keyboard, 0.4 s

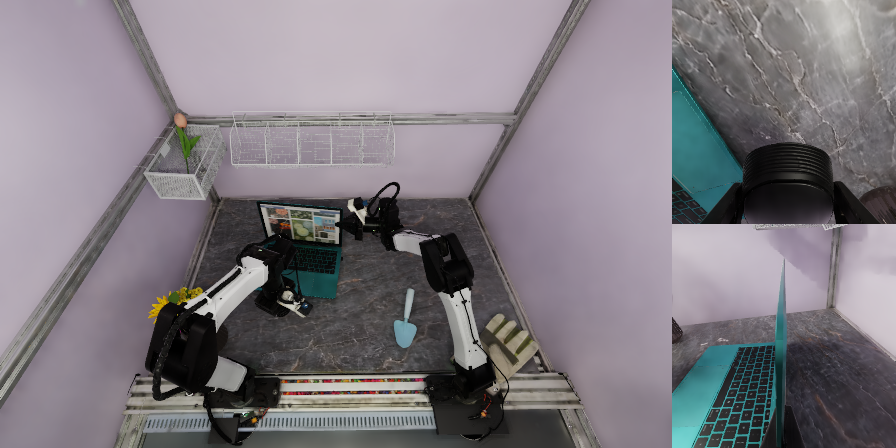R 9 762 620, -99 10 11, 12 8 99, 3. L -173 803 340, -1 100 -2, -45 -2 -89, 58. Camera 900, 0 78 63, 100 0 0

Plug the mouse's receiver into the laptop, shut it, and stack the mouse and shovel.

R> d25 r7 s6 x3 L> x40
